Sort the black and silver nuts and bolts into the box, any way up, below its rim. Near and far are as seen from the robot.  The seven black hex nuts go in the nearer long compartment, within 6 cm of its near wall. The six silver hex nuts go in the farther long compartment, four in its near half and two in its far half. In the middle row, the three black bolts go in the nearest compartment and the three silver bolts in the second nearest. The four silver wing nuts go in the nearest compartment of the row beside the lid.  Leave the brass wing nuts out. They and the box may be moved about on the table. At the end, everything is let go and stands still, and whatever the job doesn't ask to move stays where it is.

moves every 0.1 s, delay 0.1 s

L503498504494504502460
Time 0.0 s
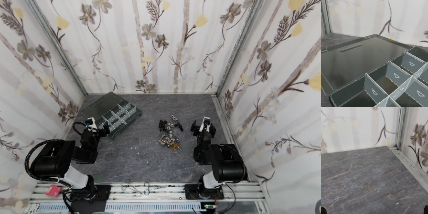C551 R572691374527514595596500473093 L402696377489520597598489513094

L505495508488508505460
L508490513484512507460
L508489514482514508476
L509502511476515508486
L510512506473516508500
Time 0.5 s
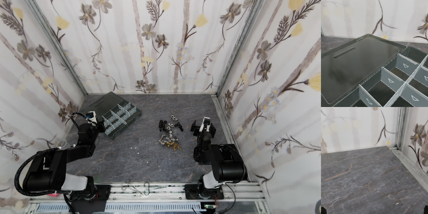C551 R572691374527514595596500473093 L404689383499532595600496503031

L511512504472516508500
L511509503474516508500
L510507504475517508500
L509510503475517509500
L509514502474516508500
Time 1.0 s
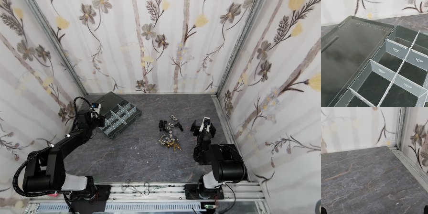C551 R572691374527514595596500473093 L407689388510557582599505484031

L509513501474516508500
L509512501475516508500
L510511500475516508500
L511512498475516508500
L512512498475517507500
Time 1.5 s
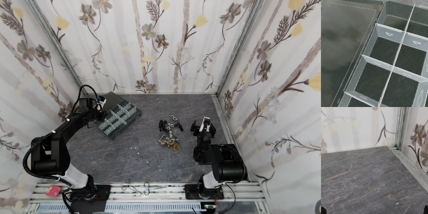C551 R572691374527514595596500473093 L409691394515578561594509466031

L513513497475517507500
L511514496475517507500
L511513494476516507500
L509512492478514506500
L507511490480512506500
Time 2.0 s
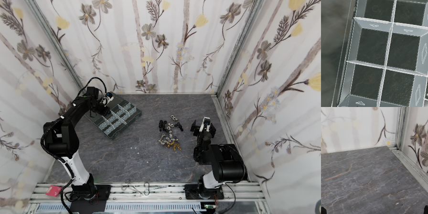C551 R572691374527514595596500473093 L412693398517590539586507449031

L504510489481510505500
L503509490483510506500
L503509491483509505500
L503508491485508505500
L502506489488506504500
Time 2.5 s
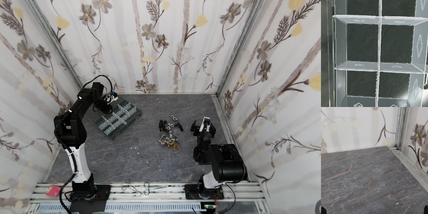C551 R572691374527514595596500473093 L414696401515597521578502438031

L501505487491504503500
L500502487493502502500
L500501492495501501500
L500500494496501501500
L500501495497501501500
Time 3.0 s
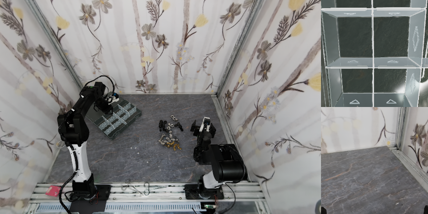C551 R572691374527514595596500473093 L414697398513598515577499436031

L500502496497501501500
L501502497
L500502498
L500500499
hold
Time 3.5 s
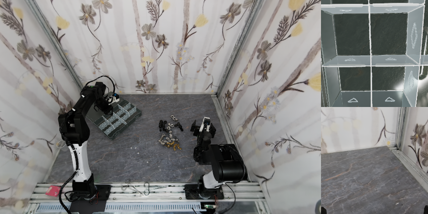C551 R572691374527514595596500473093 L414697398513598512576499435031

hold
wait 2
L497511500
L494522500501499500500
L495522499
L496519501
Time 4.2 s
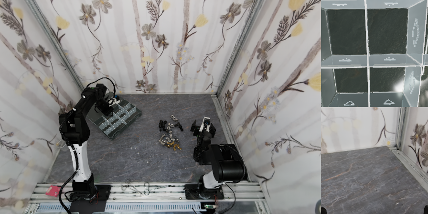C551 R572691374527514595596500473093 L414702396512599510576497435031

L495514506505498500500
L495516505504498500500
L495509504504498500500
L495505506504498499500
L495505505504498499500
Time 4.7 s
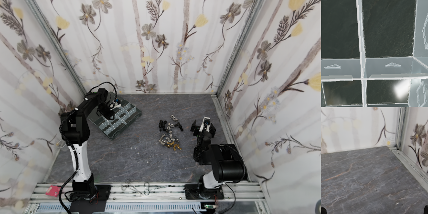C551 R572691374527514595596500473093 L414709396512599510576497435031

L495507503503498499500
L496508501
L496508502
L496507502
L496507502
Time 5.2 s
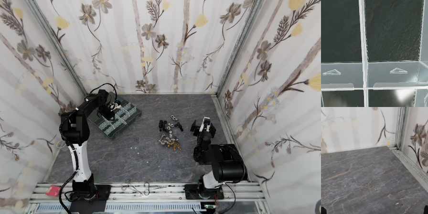C551 R572691374527514595596500473093 L414712396512599511576498435031

L496506501
L496504501
L496503501
L496502500
L496502500
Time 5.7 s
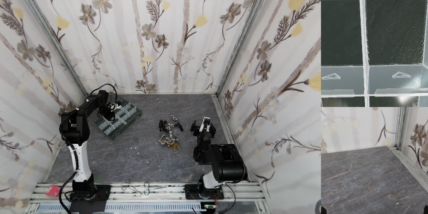C551 R572691374527514595596500473093 L414714397513598512576498435031

L497501499
hold
L501498501
L502497501
L502497501
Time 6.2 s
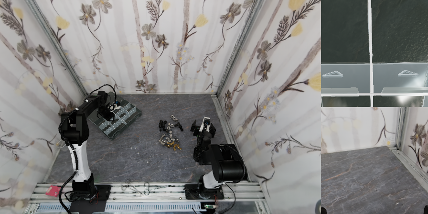C551 R572691374527514595596500473093 L413715396513598512577498436031

L502497500
L502497500
L501497500
L501497500
L501497500
L501497500500500500470
L501497500500500500470
L501498500500500500489
L502498499
L502498499
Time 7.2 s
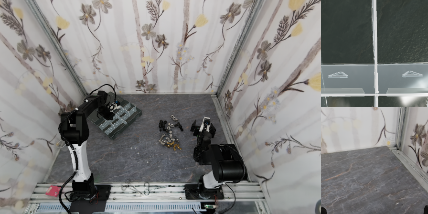C551 R572691374527514595596500473093 L413714397512598513577499436002

L502498499
L501499499
L501499499
L501499499
L501499499
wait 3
L506499490500497500499
L512499480500494500499
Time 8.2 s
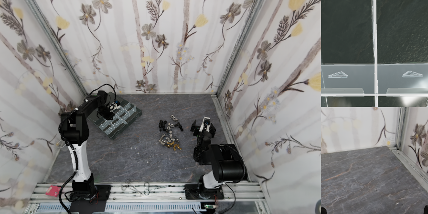C551 R572691374527514595596500473093 L413714397513598513577498437002

L516499471500491500499
L520498466500489501499
L519499468501488501499
L517499471502488502499
L515499474503487503499
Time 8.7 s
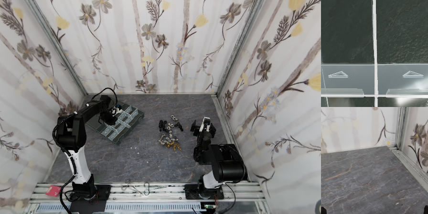C551 R572691374527514595596500473093 L421713382513599511584495446002

L514499475504487503499
L514499475504487504499
L513499476505486504499
L513499477505486504499
L513500478505486504499
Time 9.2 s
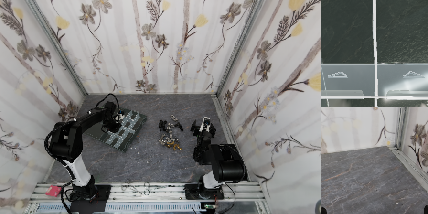C551 R572691374527514595596500473093 L430713368511599510591494459002

L513499479506486504499
L513499479506486504499
L513499480507486504499
L513499481507486504499
L513499482507486503499
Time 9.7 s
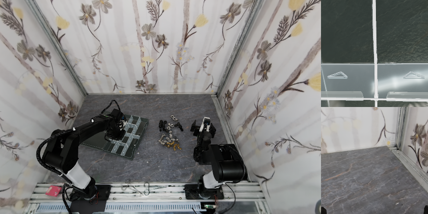C551 R572691374527514595596500473093 L438713354508599510596495472002

L513499482507485503499
L513499482508485504499
L513499482508485504499
L505499493508488504499
L503498496508488504499
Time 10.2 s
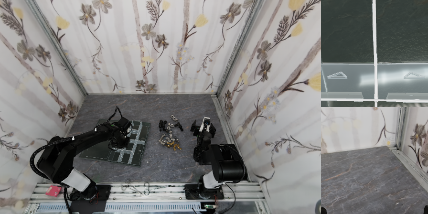C551 R572691374527514595596500473093 L446713342505599510598496483002

L502499498508489504499
L502499496509490504499
L501499499509493504499
L499498502509494504499
L498499505509494504499
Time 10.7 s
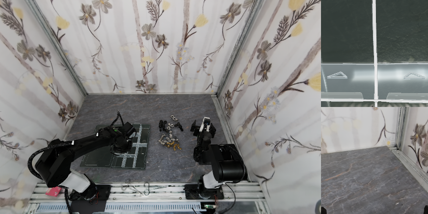C551 R572691374527514595596500473093 L450713336504599510600497493002

L498499505509495504499
L498499505509496504499
L498499505509496504499
L498499505509496505499
L497499505509497505499
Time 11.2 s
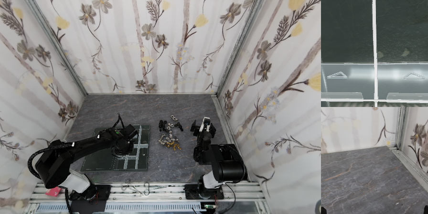C551 R572691374527514595596500473093 L452713333503600509600497499002

L496499508509497504499
L494499510509498504499
L493499512510499504499
L493499512510500504499
L493499513510500504499
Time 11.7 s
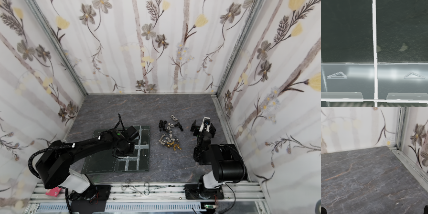C551 R572691374527514595596500473093 L453713331502600509600498501002

L493499513509500504499
L494498514509500504499
L496497513508500503499
L498497511507500502499
L499498508505501501499
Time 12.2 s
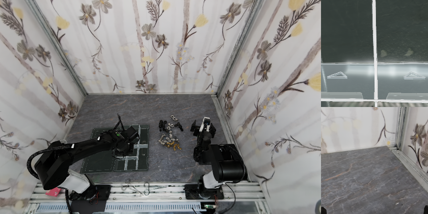C551 R572691374527514595596500473093 L451713334499599515600500502002

L499500504
hold
hold
hold
R500500500500500500460 L500500500500501501519
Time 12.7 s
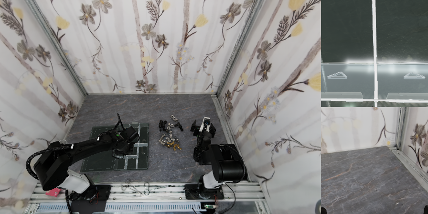C551 R572691374527514595596500473093 L451713335499598518600501502002

R500500500500500500460 L500500500500500501519
R500500500500500500460 L500501499499500500513
R500500500500500500476 L500503495496500500500
R500500500500500500486 L500504494495500500500
L500504494496500500500
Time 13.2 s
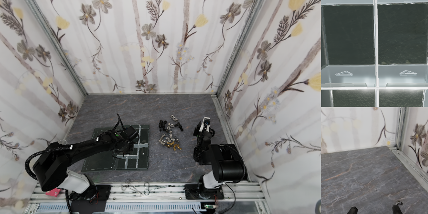C551 R572691374527514595596500473030 L451712336499598522600501501020

L500504494496500500500
L501504495496500500500
L500503496497500500500
R493499501493499499500 L500492497
R486498503485499497500 L500480499
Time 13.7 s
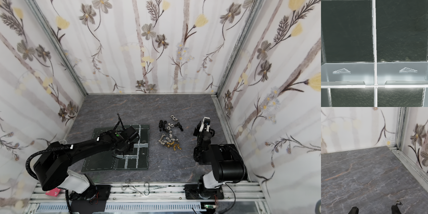C551 R571692374527516595596499473030 L451712335499598519600501501020

R481497504480498496500 L498470500
R482500505476499495500 L495465500
R486516500470499494500 L484466498
R488525496466499493500 L475468498501499501500
R489523494467498494500 L465474498501497502500
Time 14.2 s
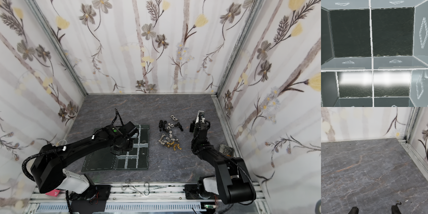C551 R563689377523536590597491479030 L450700336500598519600499501020

R489517494469497494500 L461477499502497502500
R489514494470496494500 L460480501502498502500
R488516493470495495500 L460482502503499502500
R488518492469493495500 L460485501503499502500
R487518491469492496500 L461488500503499502500
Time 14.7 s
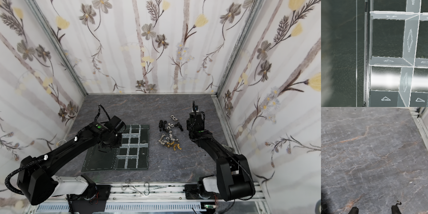C551 R558691378521563575597481489030 L435692338498598522600500508020

R485515491470491497500 L460491500503499502500
R484514491471490498500 L460493499503500502500
R483513490471489499500 L460495499503500502500
R484513489471489499500 L462496499503500501500
R483513488471488500500 L462496500503501501500
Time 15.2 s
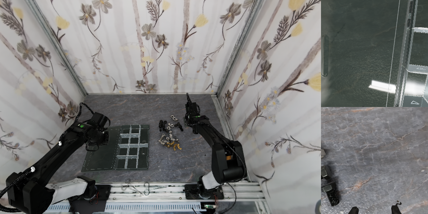C551 R553695380516583553597478505030 L419688340496596527599500514020

R483513487471488501500 L463497500503501501500
R483513486471488502500 L465497501503502501500
R483513486472488502500 L467498501503502501500
R488510485478490502500 L479499501503503500500
R489510484480491502500 L482499503503504500500
